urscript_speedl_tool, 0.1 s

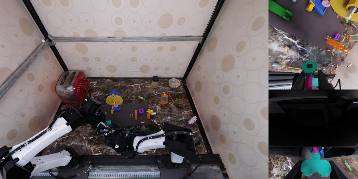R -151 713 310, -47 28 84, 66 -51 55, 45. L -171 699 326, 43 85 31, 66 -53 53, 23. Camera 885, 0 77 64, 100 0 0

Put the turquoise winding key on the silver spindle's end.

speedl(in_tool([0.000, 0.000, 0.000, 0.00, 0.00, 0.00]), a=5) # right
rq_move(165) # right
speedl(in_tool([0.001, 0.006, -0.002, 0.00, 0.00, 0.00]), a=5) # left
rq_move(194) # left
